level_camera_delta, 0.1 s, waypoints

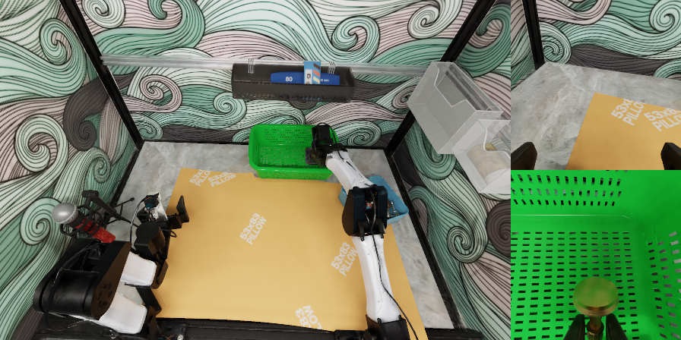R 261 770 699, 10 78 62, 100 -8 -6, 17. L -283 694 427, -10 12 99, 99 -8 11, 94. Camera 814, 1 78 63, 100 -1 0

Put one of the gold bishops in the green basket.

R499516504500500500483 L500500500
